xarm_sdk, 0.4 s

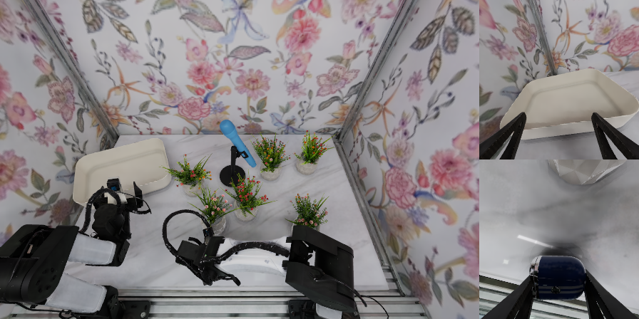R 122 5 28, 18 3 -98, 33 -94 3, 63. L 355 360 146, 93 36 -7, 34 -91 -22, 94. Camera -58 -59 794, 64 0 -77, -1 -100 0
right.set_servo_cartesian([122.3, 5.1, 28.2, 178.2, -10.1, 19.7])
right.set_gripper_position(573)
left.set_servo_cartesian([355.0, 359.5, 145.9, -108.7, -76.7, -50.5])
left.set_gripper_position(850)

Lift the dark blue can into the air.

right.set_servo_cartesian([123.0, 1.8, 97.3, 179.2, -11.0, 19.5])
right.set_gripper_position(200)
